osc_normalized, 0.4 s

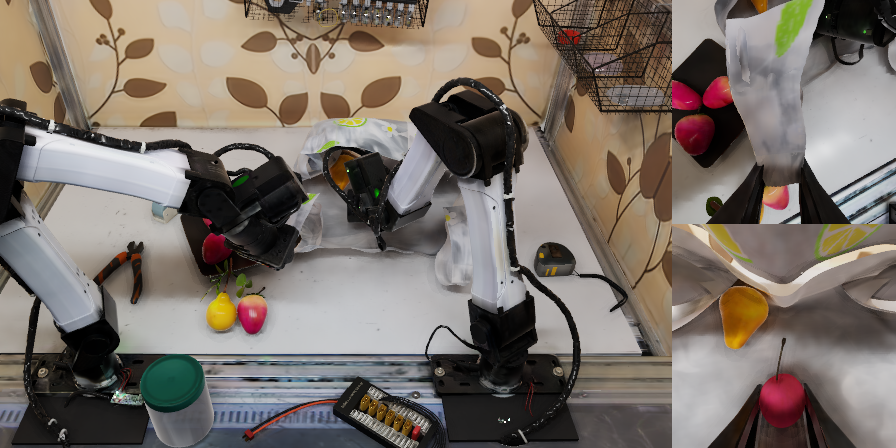R 409 -128 26, 85 1 -53, 1 -100 1, 36. L 167 36 110, 50 -25 -83, -46 -89 -1, 28. Camera -521 -55 756, 76 0 -65, 0 -100 0

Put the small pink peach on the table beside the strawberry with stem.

[0.000, 0.001, 0.005, 0.004, -0.006, -0.001, 0.32, 0.000, 0.000, 0.000, 0.000, 0.000, 0.000, 0.49]
